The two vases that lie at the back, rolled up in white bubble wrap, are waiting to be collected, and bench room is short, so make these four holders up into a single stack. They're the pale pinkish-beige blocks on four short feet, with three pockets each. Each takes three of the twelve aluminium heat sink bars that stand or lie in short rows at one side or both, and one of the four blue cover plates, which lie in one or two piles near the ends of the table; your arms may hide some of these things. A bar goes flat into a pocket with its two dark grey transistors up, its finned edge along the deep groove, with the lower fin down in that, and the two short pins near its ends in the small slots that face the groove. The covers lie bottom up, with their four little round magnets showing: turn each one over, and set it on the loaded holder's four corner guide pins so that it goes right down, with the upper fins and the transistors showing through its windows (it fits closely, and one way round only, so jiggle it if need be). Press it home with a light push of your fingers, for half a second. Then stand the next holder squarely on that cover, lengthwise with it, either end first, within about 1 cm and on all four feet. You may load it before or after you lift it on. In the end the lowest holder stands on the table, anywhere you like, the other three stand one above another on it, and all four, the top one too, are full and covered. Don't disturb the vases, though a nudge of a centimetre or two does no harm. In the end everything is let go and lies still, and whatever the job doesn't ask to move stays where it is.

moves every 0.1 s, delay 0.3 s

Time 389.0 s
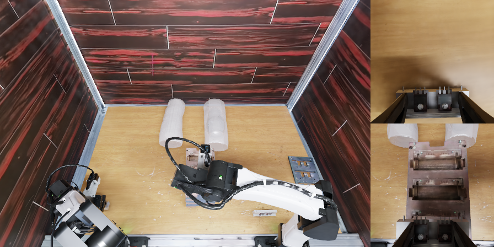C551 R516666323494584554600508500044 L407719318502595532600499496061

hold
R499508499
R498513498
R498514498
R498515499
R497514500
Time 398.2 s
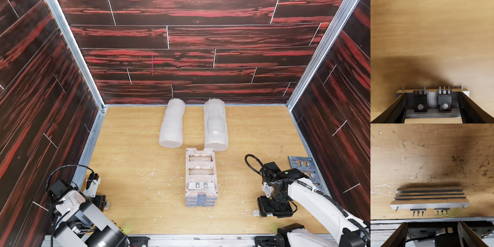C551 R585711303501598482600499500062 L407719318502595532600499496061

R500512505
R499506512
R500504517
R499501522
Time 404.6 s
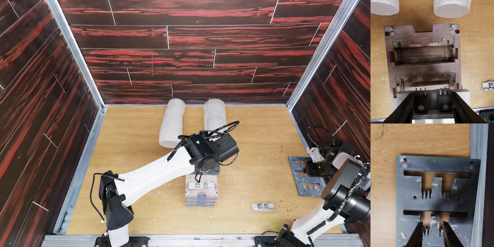C551 R643715353499594533600501498024 L518670336506593537600495495045

L499479508509497495490
L498480508509497496490
L498481508509497496490
L498483507508497497490
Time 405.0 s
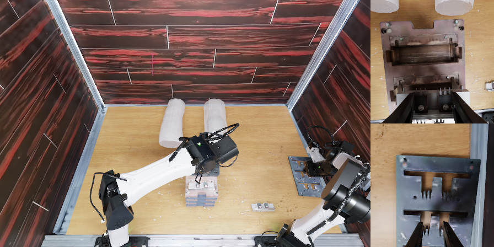C551 R643715353499594533600502498024 L518672336506593537600496495045

L499488505506498498490
L500494503503499499490
L501498502
L502499501
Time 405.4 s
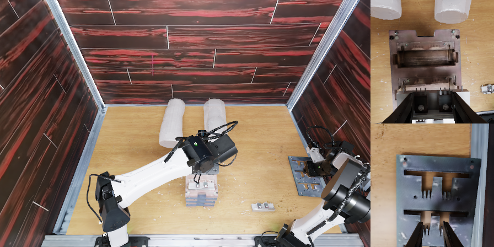C551 R643715352499594533600502498024 L518668337508590543600493497045

hold
hold
hold
hold
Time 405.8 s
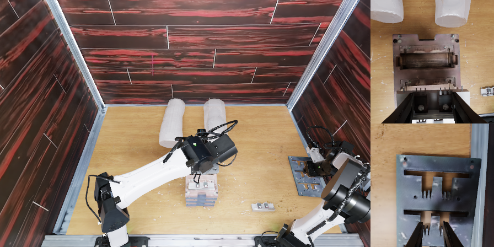C551 R643715352499594533600502498024 L517667337508589545600492498045

hold
hold
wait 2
L500502500
R501503498 L500507500
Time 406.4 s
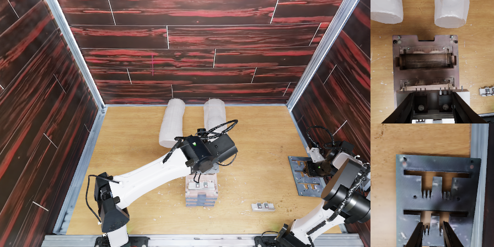C551 R643715352499594533600502498024 L518666338508589545600492498045

R503506496 L499512500
R503510496 L499516500
R501513497 L498518499
R499513499 L498511500
R497513498 L498507500
R497510498 L498506500
R497509498 L496506499
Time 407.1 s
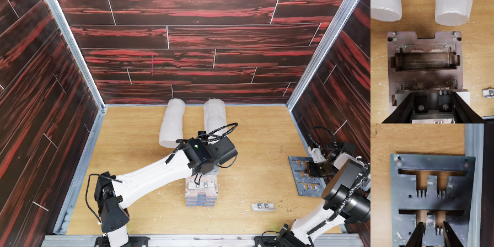C551 R645715352500594533600501496024 L518671338507589544600493498045

R497508498 L496505498
R497508498 L494503497
R497507498 L492501496
R498505499 L491500495
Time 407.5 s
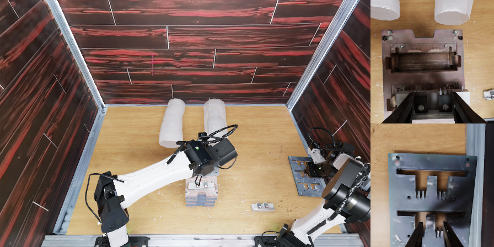C551 R645716352500594533600501496024 L519673338508589544600493498045

R499502500 L490500495
L492501496
L494501496
L495502497
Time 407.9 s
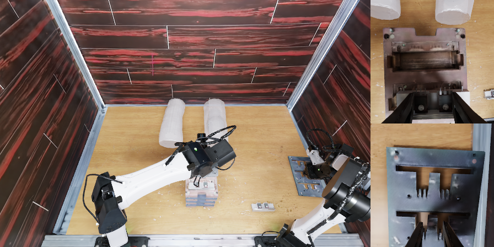C551 R644718351500595532600501497024 L518673337508589545600492498045

L495502497
L495502498
L495502497
L496500498
L498500499
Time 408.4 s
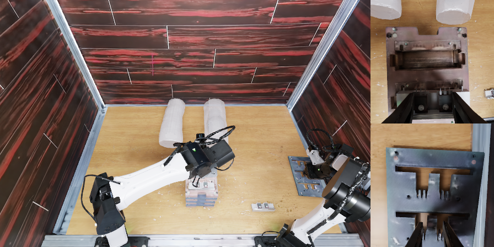C551 R644718351500595533600501497024 L517673337508589545600492498045

hold
hold
hold
hold
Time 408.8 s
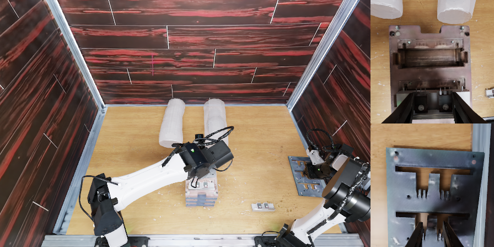C551 R644718351500594533600501497024 L516673337508589545600492498045

hold
R500503500 L500504500
R500505499 L500507500
R500507500 L500508500
R501506500 L500508500
R502505502 L500508500
R502503502 L500507499
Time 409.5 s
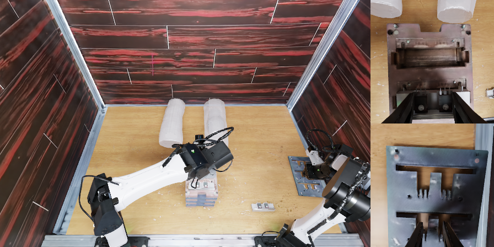C551 R644719351499595532600502498024 L516674337508589545600492498045

R503502503 L500507499
R502500502 L500507499
R502500502 L500507500
R502500502 L500507499
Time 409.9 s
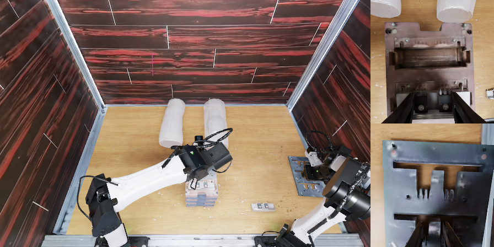C551 R644721351499595532600502498024 L516675337510589545600490497045

R502500502 L500507499
R501500501 L500507499
L500507500
L500507500
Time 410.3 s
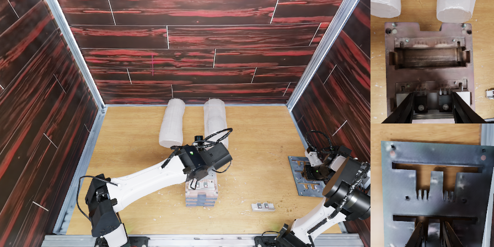C551 R644721351499595532600502498024 L516675337510589545599490497045

L500506499
L500506499
R500500500500500500477 L500504500499499502518
R500500500500500500477 L500501500499499502518
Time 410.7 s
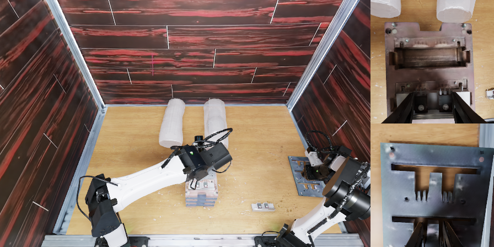C551 R644721351499594533600501498024 L516675337510589545599490497045

R500500500500499500489 L500500500499499502517
R500500500500499500489 L499498500
R500500500500499500489 L500490501
L500483501499499503500
